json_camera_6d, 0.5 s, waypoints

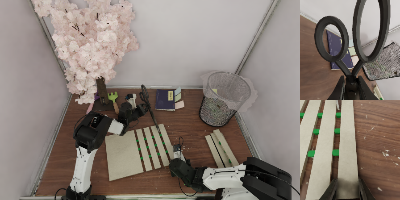R 129 315 888, -20 -11 97, 97 -19 18, 32. L -15 33 1020, 67 -42 61, 53 -30 -79, 22. Camera 888, 2 -66 -75
{"right": {"position": [0.129, 0.315, 0.888], "rotation": [-0.165, -0.976, -0.142, 0.966, -0.190, 0.177], "gripper": 0.032}, "left": {"position": [-0.015, 0.033, 1.020], "rotation": [-0.517, -0.856, -0.017, 0.529, -0.304, -0.792], "gripper": 0.022}}

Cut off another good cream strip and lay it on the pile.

{"right": {"position": [0.124, 0.289, 0.870], "rotation": [-0.217, -0.960, 0.175, 0.964, -0.183, 0.192], "gripper": 0.000}, "left": {"position": [-0.006, 0.040, 1.016], "rotation": [-0.485, -0.874, -0.008, 0.520, -0.281, -0.807], "gripper": 0.000}}
